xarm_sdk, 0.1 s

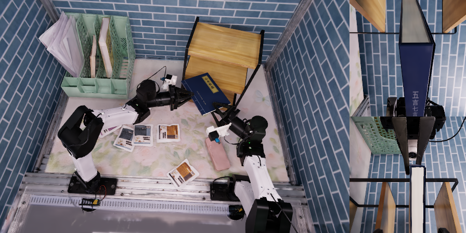R 278 -190 242, 67 74 -2, 3 0 100, 45. L 332 -95 246, 22 -97 -2, 2 -1 100, 9. Camera -164 -33 959, 48 0 -87, 4 -100 3
right.set_servo_cartesian([277.9, -190.2, 242.3, 91.3, -1.2, 138.1])
right.set_gripper_position(434)
left.set_servo_cartesian([332.3, -94.9, 245.9, 90.9, 0.9, 12.9])
left.set_gripper_position(85)

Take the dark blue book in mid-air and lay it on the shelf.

right.set_servo_cartesian([280.9, -193.7, 247.1, 90.5, -0.5, 136.6])
right.set_gripper_position(384)
left.set_servo_cartesian([332.6, -94.6, 245.8, 91.0, 0.9, 13.0])
left.set_gripper_position(0)
